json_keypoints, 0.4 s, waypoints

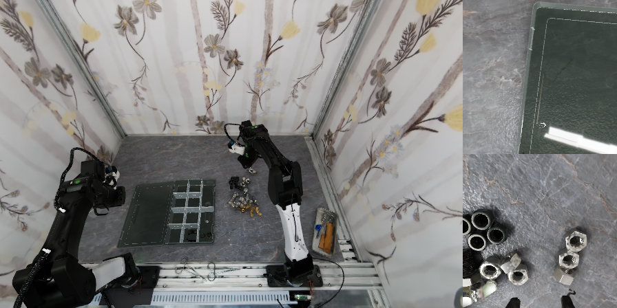R 455 -149 100, 11 8 -99, 80 -60 4, 26. L 238 365 162, 32 5 -95, 16 -99 0, 20. Camera -130 -74 887, 64 0 -77, -1 -100 0
{"right": {"points": [442.3, -158.8, 219.0, 437.0, -135.2, 99.3, 473.7, -163.1, 101.0]}, "left": {"points": [199.8, 358.9, 275.5, 241.6, 345.2, 162.0, 235.2, 384.9, 162.0]}}

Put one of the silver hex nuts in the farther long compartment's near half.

{"right": {"points": [473.1, -177.2, 196.4, 465.6, -150.1, 77.5, 500.7, -179.7, 77.4]}, "left": {"points": [199.9, 358.9, 275.3, 241.6, 345.4, 161.8, 235.2, 384.8, 161.8]}}
